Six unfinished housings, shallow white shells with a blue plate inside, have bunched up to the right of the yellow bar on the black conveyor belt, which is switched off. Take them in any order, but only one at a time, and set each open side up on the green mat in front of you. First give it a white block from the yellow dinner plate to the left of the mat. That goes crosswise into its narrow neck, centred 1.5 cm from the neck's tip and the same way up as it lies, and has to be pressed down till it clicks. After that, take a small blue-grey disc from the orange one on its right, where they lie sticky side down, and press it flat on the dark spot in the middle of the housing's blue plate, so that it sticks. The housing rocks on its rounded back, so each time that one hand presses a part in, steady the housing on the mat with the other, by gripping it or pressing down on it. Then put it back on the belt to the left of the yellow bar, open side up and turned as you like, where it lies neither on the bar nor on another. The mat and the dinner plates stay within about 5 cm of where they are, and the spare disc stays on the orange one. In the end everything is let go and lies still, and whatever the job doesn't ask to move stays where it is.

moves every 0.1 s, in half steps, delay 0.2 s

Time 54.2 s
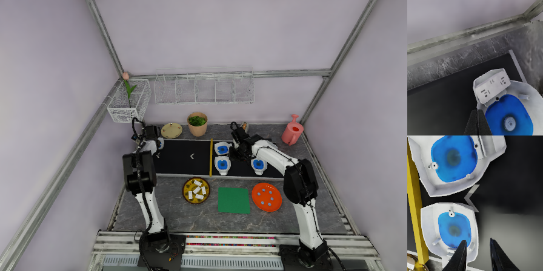C550 R535708377473593525596529496026 L410709400456576548544472585002

R490554497 L499560490492502498498
R491560491493498496500 L498554492492502498498
R491564488491498495500 L497554489492502498498
R491562486491498495500 L497556489492502498498
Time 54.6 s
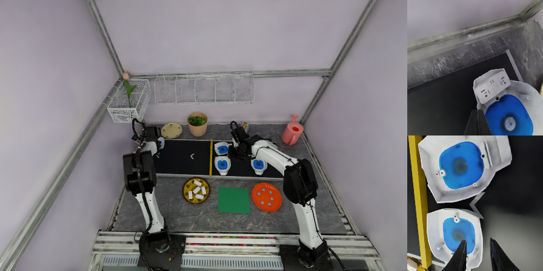C550 R534708379471592528595530498026 L410709400456574550544469584002

R492558485491498495500 L498556487489500499498
R494552485493498496500 L498556487489502499498
R496548486493498496500 L498554487489502499498
R498546487493498496500 L499548486489502499519
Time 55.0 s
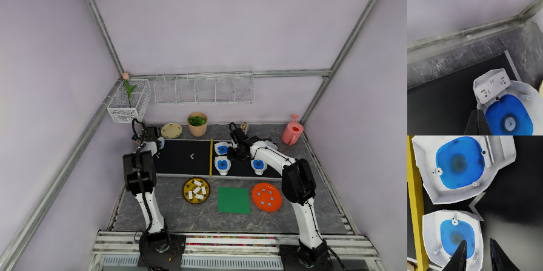C550 R533711379472592527595530498026 L410710401456574551544468584002

R498544487493498496500 L499530490494500499519
R498544487493498496500 L500504500498500499514
R498540487493498496500 L501490503
R499528490 L502480501
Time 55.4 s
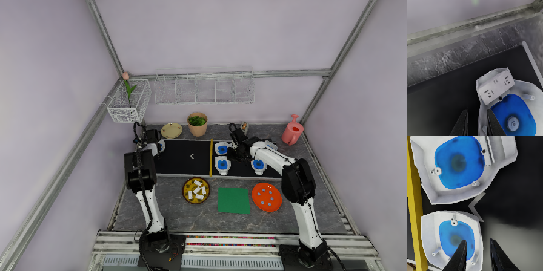C550 R533712379472592527595530498026 L410716399457577547544472585020

R499508497 L501470503
R499496502502500501474 L503436504
R499494502502500501474 L502402508
R501494503502500501492 L516400500501512498500
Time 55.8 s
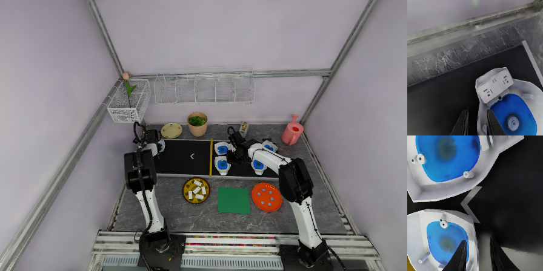C550 R533717377473593524596528498008 L410716399457577547544473586020

R502496501 L533412486497524496500
R503492499 L571440449487552491506
R503488499 L602468421477576488506
R505452496 L634488386464600487508
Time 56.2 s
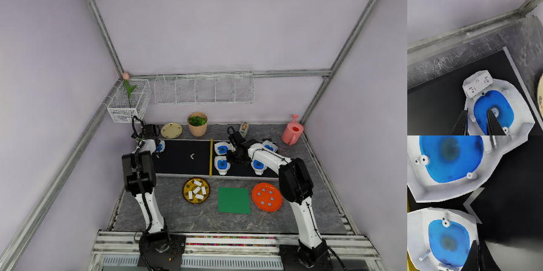C550 R532717377472593524596529499002 L412706400461577550549472582021

R506416494 L654490372459616487505
R507392492500504500498 L664484366457624491505
R505372496505504503498 L671484360455628494500
R507394483507514504498 L672488354453630502500
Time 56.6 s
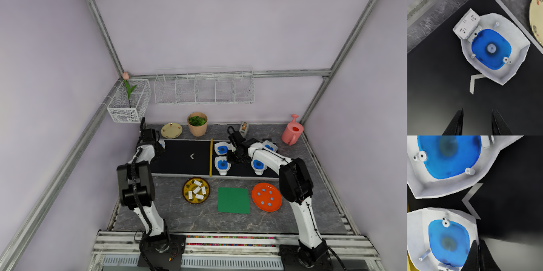C550 R533715376473594522596528498002 L427704384487587547579480558030

R510422469505524503498 L667492347452628508500
R515448438504542502498 L658494342453624516500
R518466416502556501498 L647492341455620521500
R523470390504574502498 L634496352464612524500
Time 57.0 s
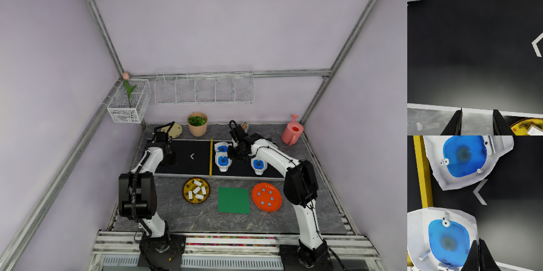C550 R533704374474593524596528494002 L453703367510595529599489502032

R523460383510586503498 L621500365471602528500
R526456371513598505498 L590520392482580524500
R529458366516606504498 L566540415488562523500
R527476369515606506498 L528552440489536517500
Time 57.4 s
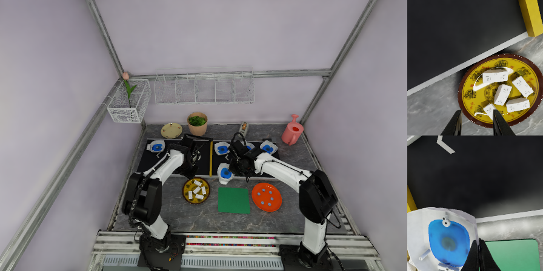C550 R536705351485596526591523467002 L479705348511599507584495445032

R527494374515602506498 L506554464491518513500
R527528403512584504498 L494536481493506508500
R527552428510568503498 L496518486497504505500
R527554467511548501498 L499502490
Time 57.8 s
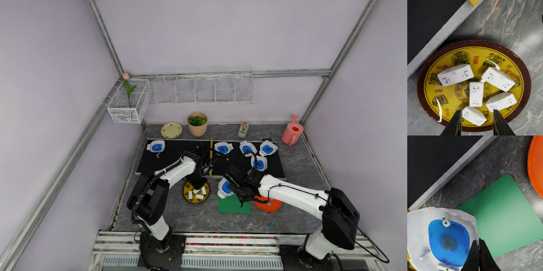C550 R536704326497594533571525435002 L486713339504600500571497429032

R523548492511534501498 L498498487
R513524509511522501498 L497498485
R509512512509514500498 L495498484495502504500
R509502509508510498498 L495496484495502504500
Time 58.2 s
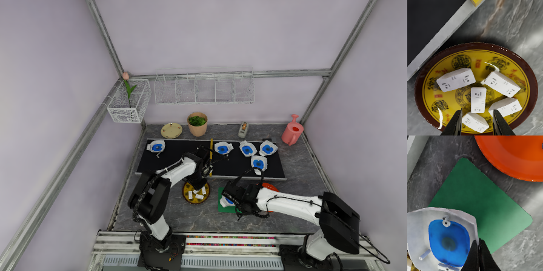C550 R539714318504594533557526422002 L486714340504600501570498429032

R511498508506508497498 L495496484494500503500
R514498508506508494498 L496496486
R515498506506506494498 L497496489
R516498504504506493498 L498496495
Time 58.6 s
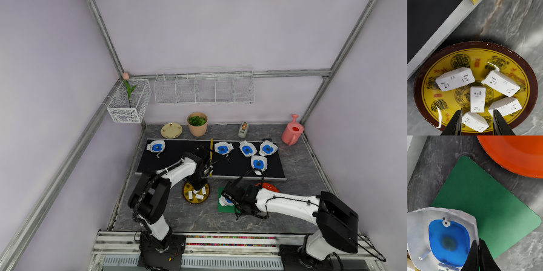C550 R538715319502594535554528421002 L485715339503600500570498429032

R514500503504504493498
R512500499501504494498
R510500499 L501496503
R505500498 L503496504
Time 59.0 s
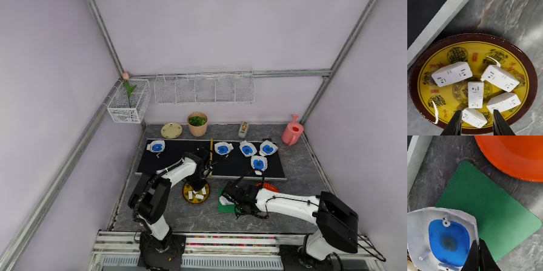C550 R539714319504593537553529420002 L485715338502600499570498428032

L503498504
L503498504
L503498504
R496498500 L503498504
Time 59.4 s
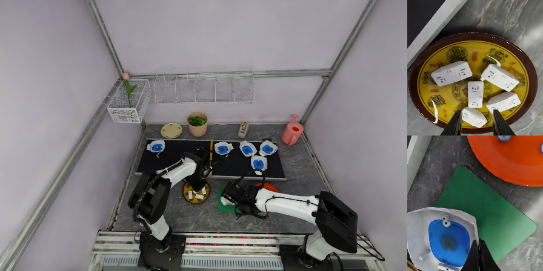C550 R540715319507593536553528420002 L485715338501600498570498428032

R495498502 L503498504
R495498502 L503498504
R495498502 L503498504
R495496502 L503498504
R495496502 L503498504
R497498501 L501498503
R497500501
R498500499
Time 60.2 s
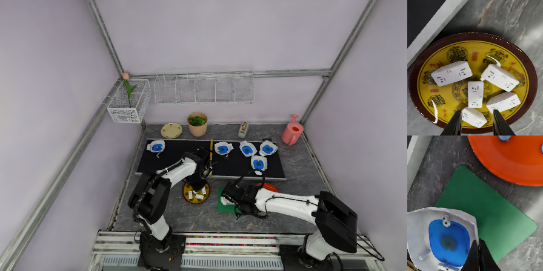C550 R540715319507593537553528420002 L485715338501600498570498429032

hold
R496510503503494504498 L502508505503504499500
R493520505506488506498 L502520508505506498500
R496536503504488505498 L500530504503504499500
R501548498502490501498 L496538495
R500540500500494500498 L493538492496504503500
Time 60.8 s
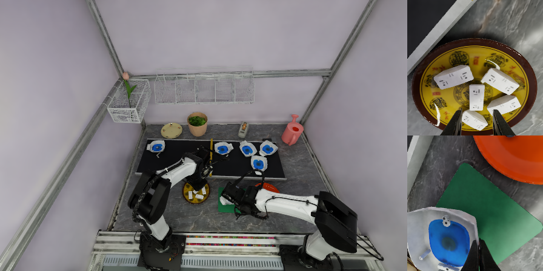C550 R539716320504592538554530421002 L486715339503600501570499429032

R503534499 L493536492496504503500
R504520497 L495536493495504504500
R506514497 L494540490493504505500
R506510497 L491540488493502505500
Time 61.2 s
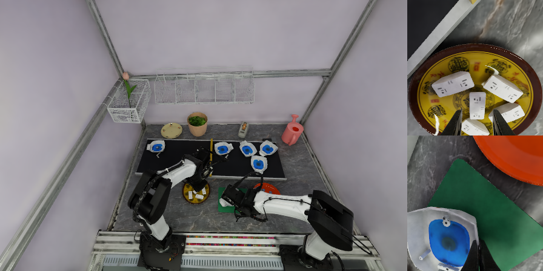C550 R539721320503592539555531422002 L486717340504600503570499428032

R507510495 L490538485491502504500
R510510494 L490530485491502504500
R510512494 L491526486493504505500
R507508495499496497524 L491526486493504505500
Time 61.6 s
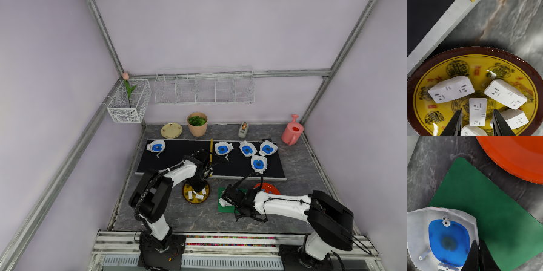C550 R539721320503592539555531422002 L486719340504600503570499428032

R504504497498498499524 L490526485493504505500
R504498497498498499517 L490526485491502504486
R499490502 L491520486493502505486
R498480504 L495512493495502504473
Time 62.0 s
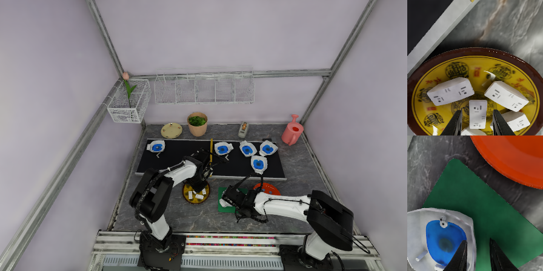C550 R540722319503592539556530423025 L486720339504600502569499428029

R496470503 L497504496499502502481
R491436509 L496498498499500502483
R483404516 L498492499499500502483
R481404522503486504500 L498460499499500502483
